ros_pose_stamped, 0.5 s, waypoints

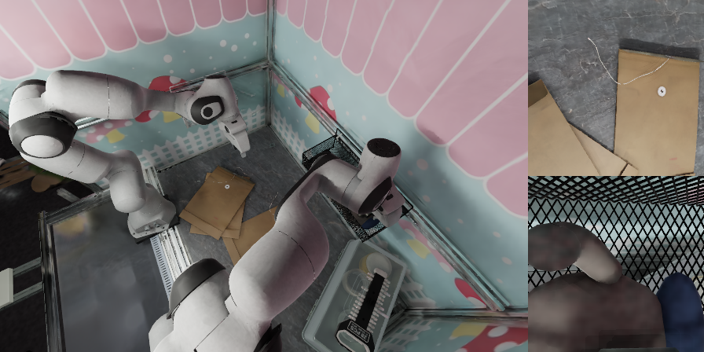R 662 -206 398, 13 -18 -97, -3 -98 18, 70. L 419 229 345, 0 -42 -91, 1 -91 42, 66. Camera 232 -302 1087, 25 44 -86, 87 -49 0
right_pose: {position: {x: 0.6618, y: -0.2063, z: 0.3983}, orientation: {x: 0.994, y: -0.010, z: 0.068, w: 0.090}}
right_gripper: {position: 0.0702}
left_pose: {position: {x: 0.4192, y: 0.2289, z: 0.3451}, orientation: {x: 0.977, y: 0.003, z: -0.001, w: 0.215}}
left_gripper: {position: 0.0656}

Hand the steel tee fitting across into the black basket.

right_pose: {position: {x: 0.5992, y: -0.2067, z: 0.5138}, orientation: {x: 0.994, y: -0.008, z: 0.064, w: 0.088}}
right_gripper: {position: 0.0714}
left_pose: {position: {x: 0.4191, y: 0.2295, z: 0.3456}, orientation: {x: 0.976, y: 0.004, z: -0.003, w: 0.218}}
left_gripper: {position: 0.0662}
